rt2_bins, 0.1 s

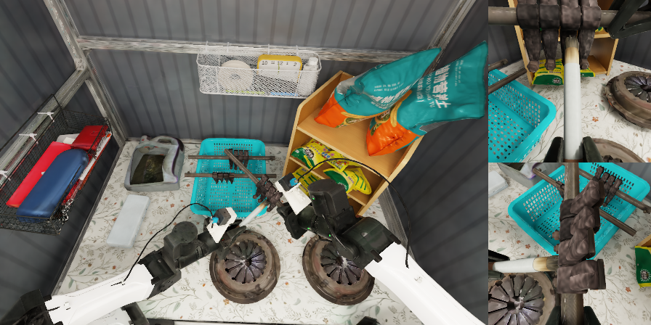R 281 -81 265, 56 51 -65, 68 -73 1, 16. L 253 34 202, 60 -77 -21, -79 -61 2, 15. Camera -47 17 871, 62 2 -78, 6 -100 2

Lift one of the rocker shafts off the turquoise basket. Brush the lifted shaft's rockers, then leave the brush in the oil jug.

0 128 127 128 127 128 128 255 128 128 126 128 129 127 255
